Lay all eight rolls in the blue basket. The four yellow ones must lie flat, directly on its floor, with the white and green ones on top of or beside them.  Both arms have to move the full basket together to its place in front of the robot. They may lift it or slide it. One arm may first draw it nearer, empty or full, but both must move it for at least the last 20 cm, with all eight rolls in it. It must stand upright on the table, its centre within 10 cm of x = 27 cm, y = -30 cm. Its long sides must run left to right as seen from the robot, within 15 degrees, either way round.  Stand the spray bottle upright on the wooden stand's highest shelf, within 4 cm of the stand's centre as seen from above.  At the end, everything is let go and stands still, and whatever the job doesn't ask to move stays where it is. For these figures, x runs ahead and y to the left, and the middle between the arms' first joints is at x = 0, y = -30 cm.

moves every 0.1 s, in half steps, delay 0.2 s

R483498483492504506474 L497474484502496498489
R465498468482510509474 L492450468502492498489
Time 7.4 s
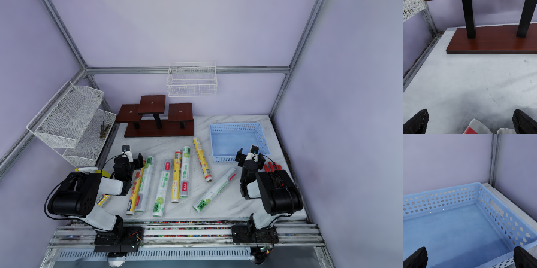C551 R563689376530516594595502470089 L398700375477538589597512520090

R454496456477514513486 L488430457504490496493
R460502452471518515500 L486422453506488496500
R470520449463524512500 L486438447498488494500
R475528445459526512500 L485452443494486494500
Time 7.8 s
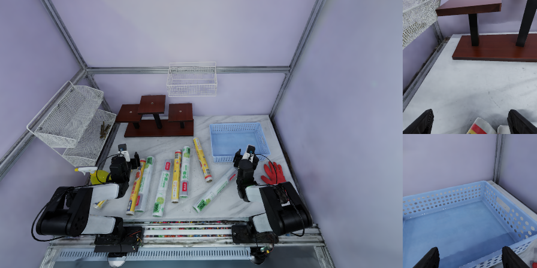C551 R555685372528520594595505470065 L397690371475534591597511523079

R486528451464522506500 L488468453492488496500
R488526447466524506500 L488462457492488496500
R485520443466524506500 L488450457494488496500
R473510441467524510500 L486428453500486494500
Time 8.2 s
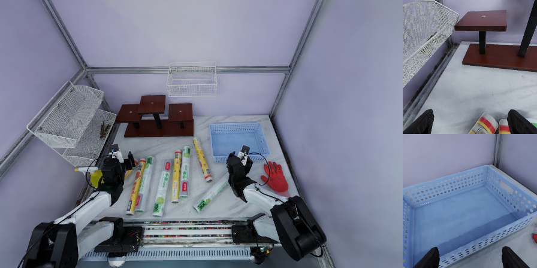C551 R548685367532536588593507463065 L395680363471533590596508528079

R486502449476522507500 L488436461502488494500
R491506445474524507500 L474452455500488494500
R489512439470524505500 L462466446496486494500
R475508437468524506500 L453458438500484494500
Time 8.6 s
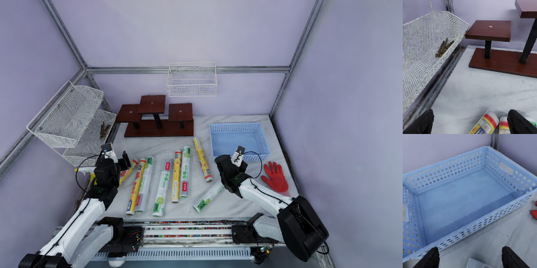C551 R541686361534549580590508457065 L394670357467532589594506533079

R488506447474522503500 L466458454502488494500
R495510444474522501500 L462478460502494494500
R495514442472522503500 L450500460502496494500
R479512439470520505500 L436510455502494494500
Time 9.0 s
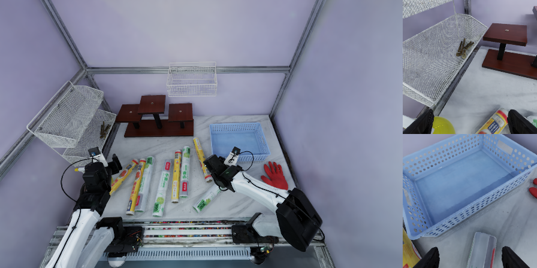C551 R534686356535561571586508450065 L386665348459531586591504542079

R484508449474518505500 L462514466
R483516443472518505500 L473518475502508498500
R479524437470520505500 L469520479504510498500
R471526435468518506500 L457526474504508498500
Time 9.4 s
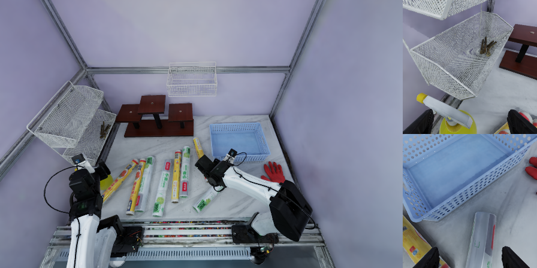C551 R528687350536570562582507444065 L374666340452531582586500551079

R481520445474516505500 L471508485508510500500
R490518449476516503500 L500488504510516504500
R494518454478514501500 L515480517508520506500
R492520458480512499500 L515480517508514508500
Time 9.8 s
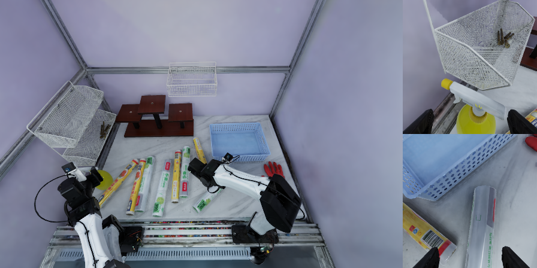C551 R522691344535579551578505438065 L365672334449535579583497555079

R496516464482510497500 L510482510506510506500
R498512468484508495500 L506484508506506506500
R501506472486506495500 L504484508504506506500
R501506474486506495500 L502486506504504506500
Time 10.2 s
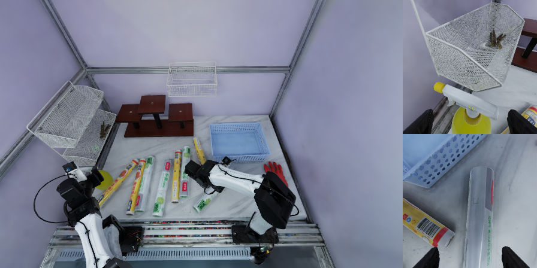C551 R519694340534584543575503434065 L367672335453533582586496551079

R503506474488504493500 L502490504504502504500
R503506474488504493500 L502492502
R505504476488504491500
R511500480490504492500
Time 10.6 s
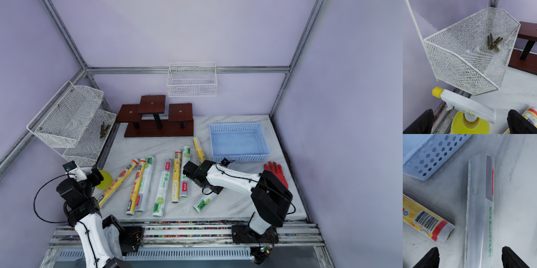C551 R517696338533586539573503432064 L367670336454531583587498549079

R513498485492502492500
R515496485492502490500
R517494487494500490500
R517494487494500490500
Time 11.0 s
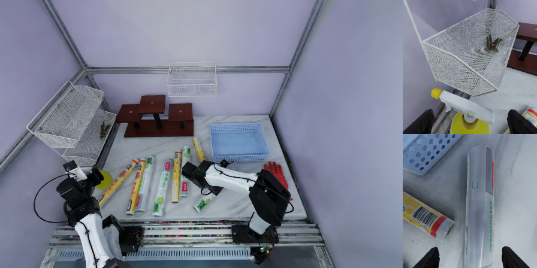C551 R515697337532587537573502431064 L368670336454530584587498549079

R517494487494500490500
R515494489494500490500
R512496493496500492500
R508498496498500494500
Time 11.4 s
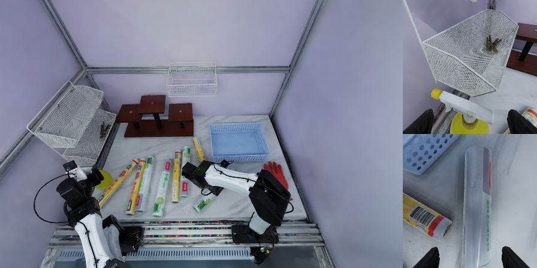C551 R516697336534587536573500431064 L368669336454530584587498548079

R506500498
hold
hold
hold
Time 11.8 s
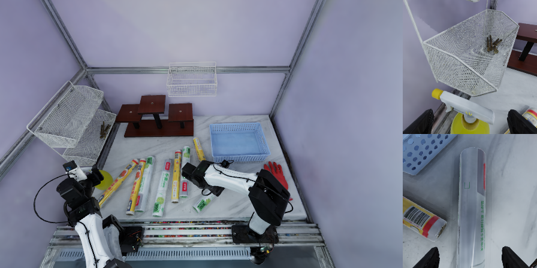C551 R517697335536587534572497431064 L367669336454530584587498549079

hold
R500530502496502506500 L498532502498498500500
R502560502489504512500 L498562506498496500500
R502570500487504513500 L498566506500494500500
R498574500485504515500 L494564508502492500500
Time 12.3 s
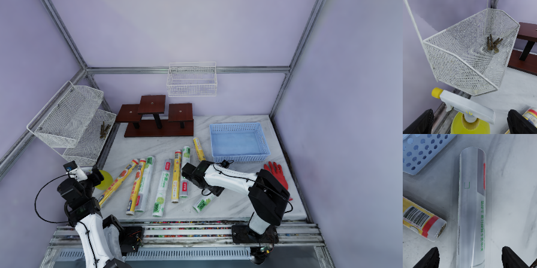C551 R517698335536587534572497431064 L368672336454531583587498549079

R488570501487502519500 L486554509508488504500
R486562501489500518500 L486548509508488506500
R488566501489498518500 L479530517508490506500
R486570501489498518500 L471498529514492509500
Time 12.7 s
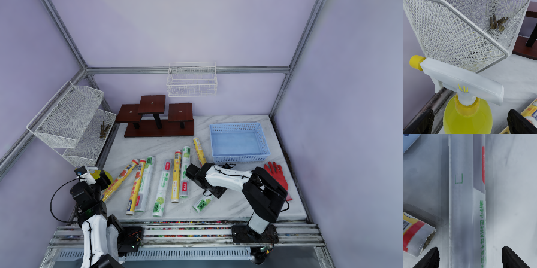C551 R519708335534590527570496429064 L369688337453536581586498551079

R488554501491498514500 L464478536516494511500
R488534501495498512500 L468470541516496511500
R488516501498498510460 L477462531516498511500
R492510500498498508460 L483452523518498511500
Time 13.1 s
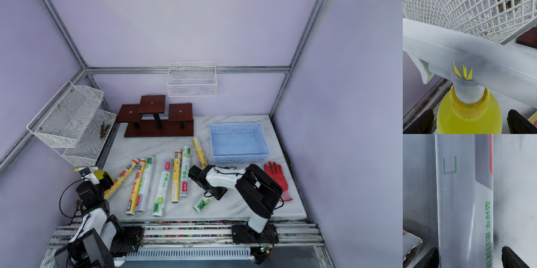C551 R519716334530593523570495429064 L366696340452540578585498553079

R496510498498498506460 L485452517518498511500
R496510498498498506460 L487462513512498507500
R498510498498498506460 L489470512510498504500
R496480498498498506490 L492476510506498504460
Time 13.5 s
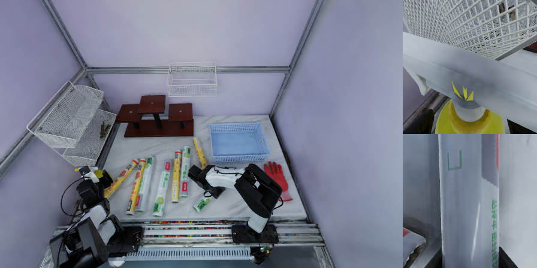C551 R518717335529593524570496429048 L365695342450536579584498554079

R496450498498498506490 L494480508506500504460
R496438498498498506490 L496490506502500502460
R496412500 L498498502500500500460
R500396504 L500504500498500500460
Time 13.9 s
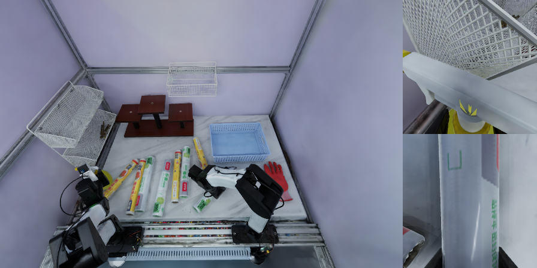C551 R518715334528593522571496429048 L363691343449532580584498554045

R504392502 L502512496496500498464
R510390498502500496490 L504522494494500496481
R514390495500500494490 L504522494494500496481
R516392493500500492490 L504522494494500496481
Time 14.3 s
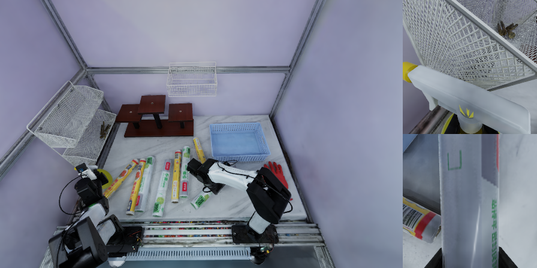C551 R516703336524594523571499429048 L363688344448528581584498554020

R518418493502502494490 L504520494494500496490
R520446493502502494490 L504520494494500496490
R522468491502502494490 L504520492494500496490
R516474495 L504520494494500496490
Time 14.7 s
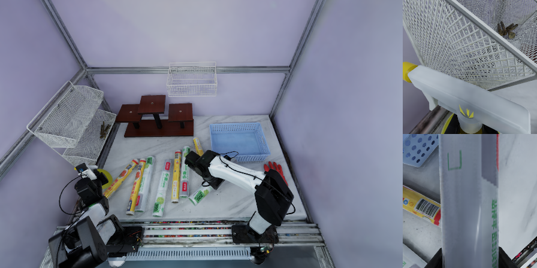C551 R515691336525594522571498430048 L363688344448528581584498554020

R510474500506502500490 L504490490494500496490
R508474502508502500490 L505460488494500496490
R506476504508500500490 L503436488494500496490
R504480506506500500490 L498420496
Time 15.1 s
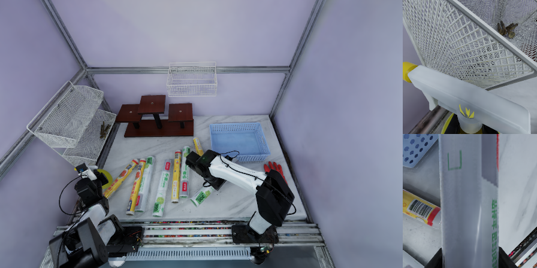C551 R517690334527594521571495429048 L363688343448530580584498554020

R500490504 L496412504
R500496502 L496416504506502504490
L496418506510502506490
L494414508514502509490
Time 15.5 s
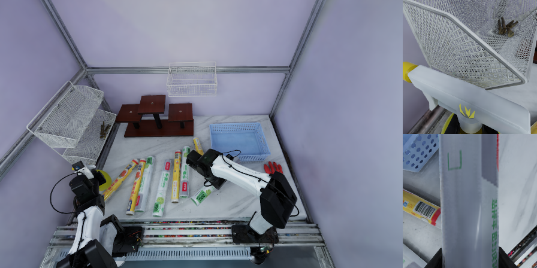C551 R518687335527593523570497429048 L364684341449537578583498555020

L494410510518502511490
L493408512519502513490
L493404512519502515490
L491402512521502515490
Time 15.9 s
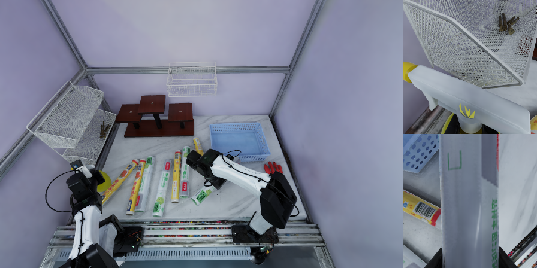C551 R518687335528593523570497429048 L364682340451542576583498555020

L491400514521502515490
L491406514521502515490
L493412514521504515490
L493416514523504515490
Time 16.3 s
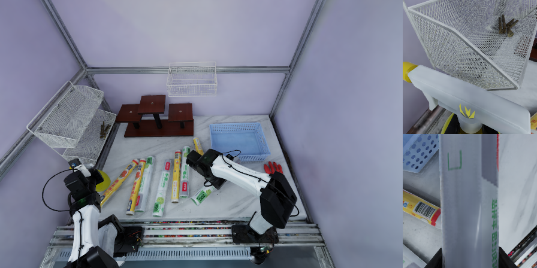C551 R518687335528593523570497429048 L364679340451543576583498555020

L491418514523502517490
L491416514523502517490
L491416514523502517490
L493422514521502517490
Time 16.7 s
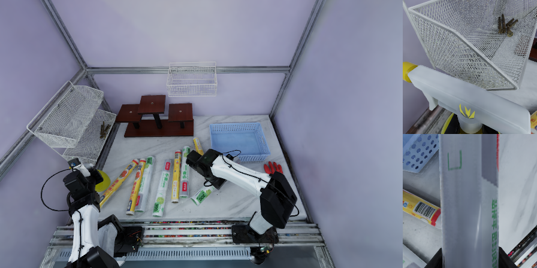C551 R518687335528593523570497429048 L365679340451543576583498555020

L493442512517502513490
L496466508512502509490
L498486504506502504490
L498494502
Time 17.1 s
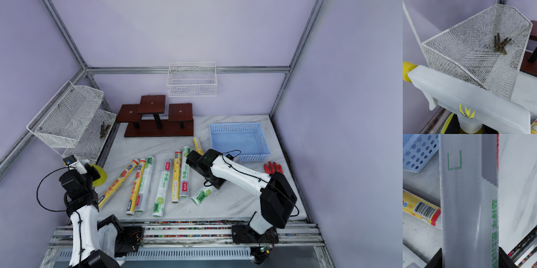C551 R518687335528593523570497429048 L364670341449534579584498554020

hold
hold
hold
hold
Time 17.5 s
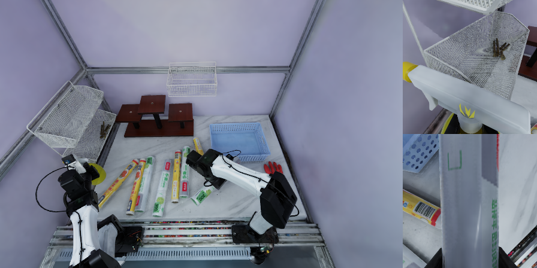C551 R518687335528593523570497429048 L363668342449531580584498554020

L500504500
L500504500
L500504500
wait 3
R515500527502510500490 L526490499498506500490
R532496550502520500490 L552476498498514500490
R541496564502526500490 L564466495498518500490
R545496574500528498490 L572460495498522500490
R545502574498526496490 L572466495496522498490
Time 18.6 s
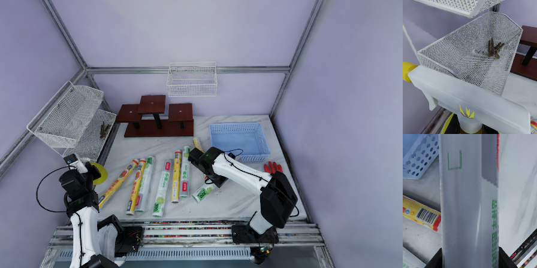C551 R520686339528593523566499425048 L368666342453531583587498550020

R546504576498526494490 L578472496492524496490
R537504556496518496490 L554488493492516496490
R537504556498518496490 L550486500490514496490
R541504560496520494490 L550486508490514496490
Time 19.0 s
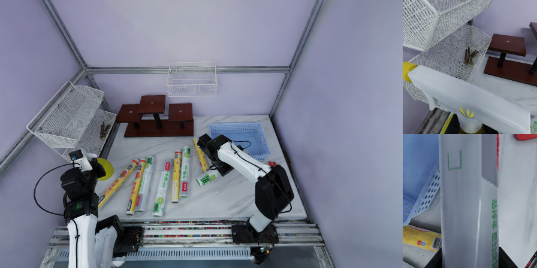C551 R528685350530593519552500415048 L380656343466526590593499536020

R549502572496526494490 L563474519490518496490
R543506556494520494490 L543482512492510496490
R546508552494520494490 L531482519494504496490
R550508552494522494490 L527480529494502496490
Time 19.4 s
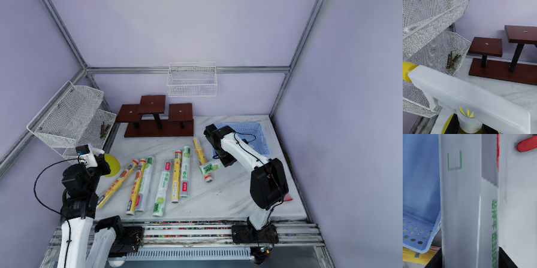C551 R533684361532593517541502409048 L391651345478527594597500523020

R553508567494528494490 L534468542494506496490
R546512552494522494490 L526472533
R548516548494522496490 L520468535500502496490
R548520548494522498490 L518468543500502496490
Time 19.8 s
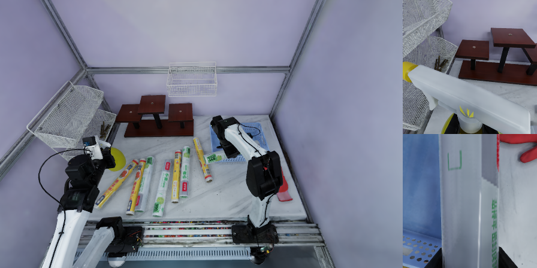C551 R540683371534593513530503405048 L397646351484530594599500516020

R553522563496526500490 L525454555504506496490
R544524548494522500490 L520454543506504496490
R542530544494520500490 L522456545506504496490
R540532542494518502490 L524458547504506496490
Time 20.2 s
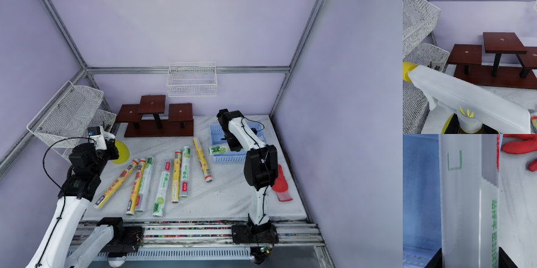C551 R547684381535593511519504402048 L401641359489531594599500512020

R542534554496520504490 L531440560506508496490
R534532540496518504490 L522456543506506496490
R523532517492512504490 L524460543504508498490
R506532496492506504490 L528460547502510498490
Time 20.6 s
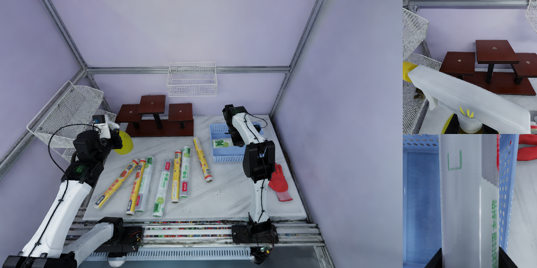C551 R553686390535593509511506401048 L405635368493530595600500508020

R498530494492502504490 L537448562502512498490
R496530496492502504490 L532466544500510498490
R498548496492502502490 L532472542500512498490
R498566496490502502490 L534472546498514498490
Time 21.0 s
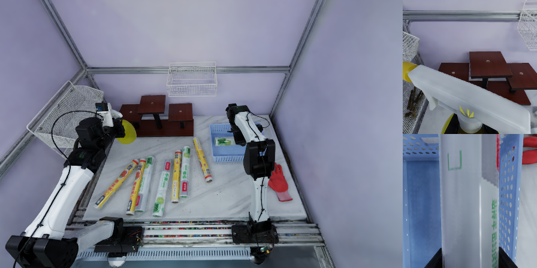C551 R556687391535593508507505400048 L409628377497528596600499504020

R498580496490502502490 L539462562500516500490
R498566498492502502490 L534478544498512500490
R498570502492502502490 L532490546496512500490
R498576504492502502490 L532490554494514500490
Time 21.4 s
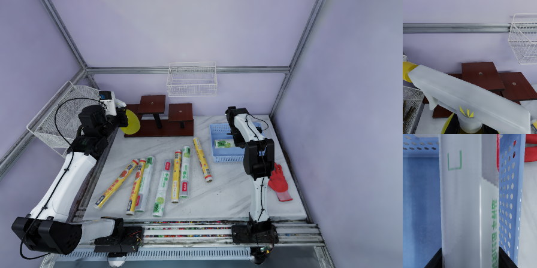C551 R556693390536593505507503400048 L413621386502526597600498498020

R498588500492502500490 L535482572496516502490
R498578498490502500490 L528494551496512502490
R498570498492502500490 L526508551494508502490
R498564502494502500490 L525510559494506500490
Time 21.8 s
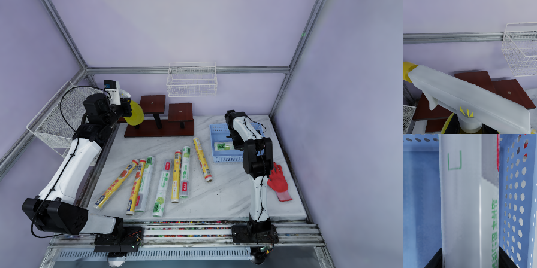C551 R556700390536593504507501400048 L416617396508524597600498493020

R498568498494502500490 L526504579
R498562494492502500490 L521512559494504500490
R500562494492502500490 L519520557494502500490
R500562494492502500490 L517520561
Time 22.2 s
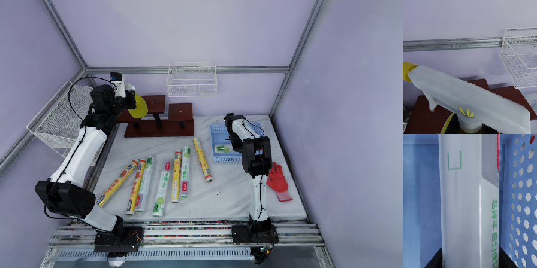C551 R556706391536593503507501400048 L419616407510524597600498491020

R500566494492502500490 L518514579
R500558492492502500490 L515520559
R500548490492502500514 L515532559494502500490
R500536490494502500508 L515534563492502500490
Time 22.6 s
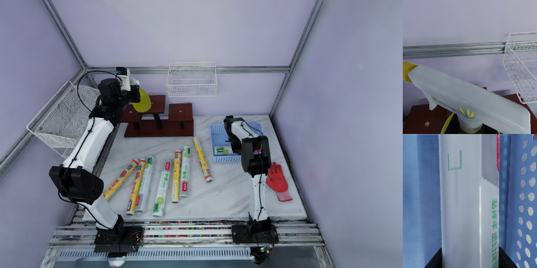C551 R555711391536593503507500400048 L420616418510523597600498490020

R500530490494502500507 L516528579
R501530488492502500500 L515532559492502500490
R501500486494502500500 L515550555488502501490
R501470488496502498500 L515556557486502501490
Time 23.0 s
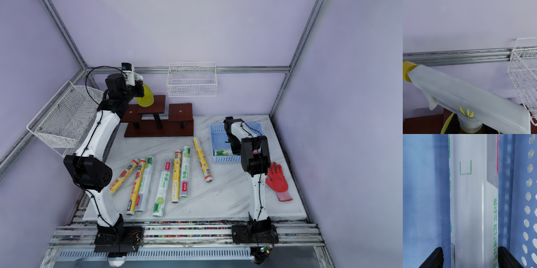C551 R555712392536593503507501400056 L421618430510522597600498490020

R501446488 L517552567488502501490
R500416492502502496500 L516552547486502501490
R500396494506502496500 L513552521484502501490
R500386490506502496500 L512542501484502501490
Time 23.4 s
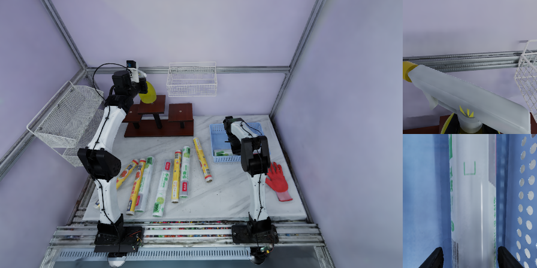C551 R555710391536593502506499400056 L422621440510522597600498490020

R502402490506500496500 L510522496490502500490
R493418486502492496500 L510516496492502500490
R481432479500484494500 L512516499494502500490
R469444481498468492500 L510518500494502500490
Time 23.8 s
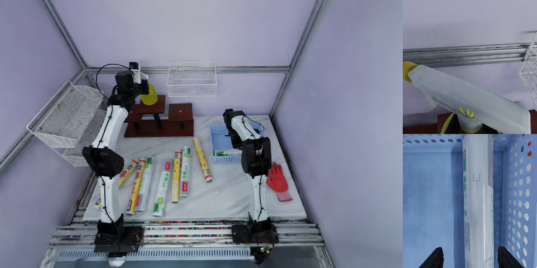C551 R554696392538592506506504400056 L422625441510527596600498490020

R463448484498456490500 L508518500
R461458486499448488500 L504514502
R459472486499444488500 L500512502
R454482492499444488500 L500510504
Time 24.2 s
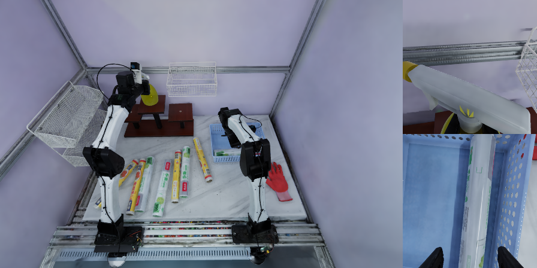C551 R548690390539591511521503402056 L424625441511528595599498489020

R452484498501442488500 L500508502
R450480502503442488500 L500506502
R450480502502442490500
R450476502504442490500
